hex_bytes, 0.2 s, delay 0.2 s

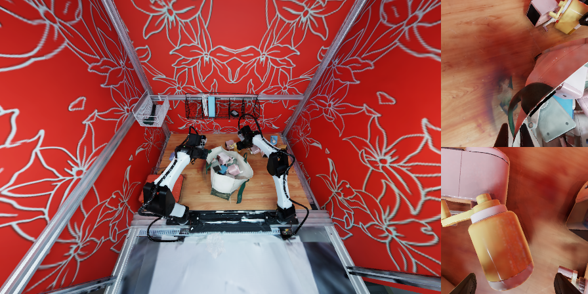R 184 796 660, -15 92 36, 93 1 38, 71. L -103 681 502, 29 81 51, 94 -13 -31, 10. Camera 879, 0 77 64, 100 -1 0

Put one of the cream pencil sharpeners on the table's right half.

8567DE6208098477FF36B800800800800800800FFF
